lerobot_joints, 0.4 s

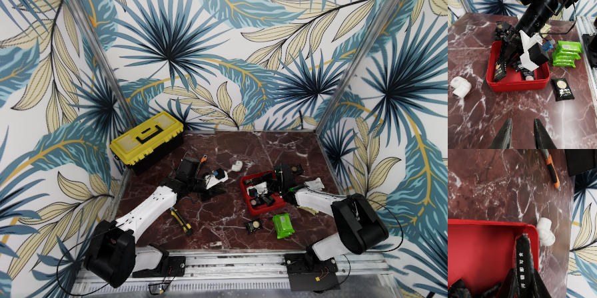R joints 21 87 36 11 -22 -86, 336 -107 77, 51 60 -61, 66 19 73, 15. L joints -26 76 50 -21 43 37, 251 53 174, 13 -83 -53, -99 -16 1, 22. Camera -109 70 895, 62 -3 -78, -2 -100 2
{"right_j1.pos": 20.5, "right_j2.pos": 87.1, "right_j3.pos": 36.4, "right_j4.pos": 10.8, "right_j5.pos": -21.8, "right_j6.pos": -86.2, "right_grip.pos": 17, "left_j1.pos": -26.4, "left_j2.pos": 75.6, "left_j3.pos": 50.1, "left_j4.pos": -21.5, "left_j5.pos": 42.9, "left_j6.pos": 36.9, "left_grip.pos": 26}

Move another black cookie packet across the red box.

{"right_j1.pos": 20.1, "right_j2.pos": 95.3, "right_j3.pos": 32.4, "right_j4.pos": 23.4, "right_j5.pos": -21.6, "right_j6.pos": -85.4, "right_grip.pos": 15, "left_j1.pos": -26.4, "left_j2.pos": 75.6, "left_j3.pos": 50.1, "left_j4.pos": -21.5, "left_j5.pos": 42.9, "left_j6.pos": 36.9, "left_grip.pos": 26}
